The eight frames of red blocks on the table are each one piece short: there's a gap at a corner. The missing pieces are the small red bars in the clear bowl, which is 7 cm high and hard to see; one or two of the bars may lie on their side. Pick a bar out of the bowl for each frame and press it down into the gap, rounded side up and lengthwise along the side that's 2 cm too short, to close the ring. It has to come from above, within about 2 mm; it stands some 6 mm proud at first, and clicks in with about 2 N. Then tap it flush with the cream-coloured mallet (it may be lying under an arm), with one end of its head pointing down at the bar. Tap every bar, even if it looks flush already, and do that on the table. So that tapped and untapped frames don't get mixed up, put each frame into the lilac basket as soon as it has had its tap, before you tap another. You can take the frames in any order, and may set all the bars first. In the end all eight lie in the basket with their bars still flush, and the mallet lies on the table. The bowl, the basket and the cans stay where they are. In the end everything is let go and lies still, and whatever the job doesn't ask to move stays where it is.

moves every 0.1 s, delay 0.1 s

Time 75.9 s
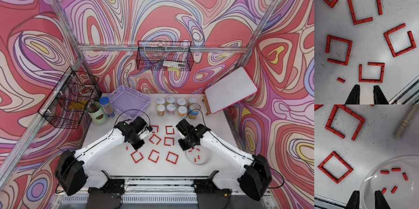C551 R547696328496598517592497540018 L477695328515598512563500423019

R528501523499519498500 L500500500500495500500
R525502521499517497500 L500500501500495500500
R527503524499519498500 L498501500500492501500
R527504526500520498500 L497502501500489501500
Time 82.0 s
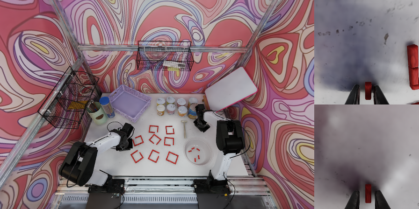C551 R587722370522597514558499419018 L451724331497599511599501517019

hold
hold
hold
hold
R500499501499500500482 L500500500500500500481
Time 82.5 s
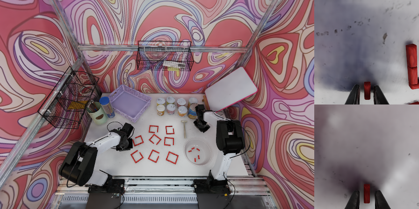C551 R587722370522597514558499419018 L451724331498599511599500517019

R500499501499500500482 L500500500500500500481
R500499501499500500495 L500500500500500500495
R499499501500500500495 L500500500500500500495
R499499502500500500495 L500500500500500500495
R500499502
R500499502
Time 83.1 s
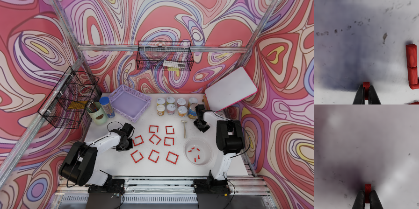C551 R587723370522597514558498418006 L451724331498599511599500517006

hold
hold
hold
R500493501 L500497500500503500495
R500487501 L500495500500505500495
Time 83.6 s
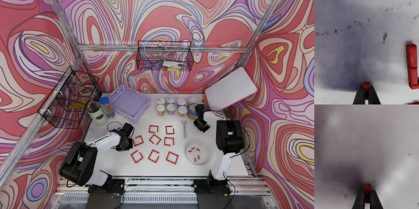C551 R587722370522597513558498418006 L451724331498599511599500517006

R499482501501498500495 L500491500500510500495
R498478499500496500495 L501487501500513500495
R494473498501491500495 L502483503501519500495
R491466500501487500495 L504480506501522500495
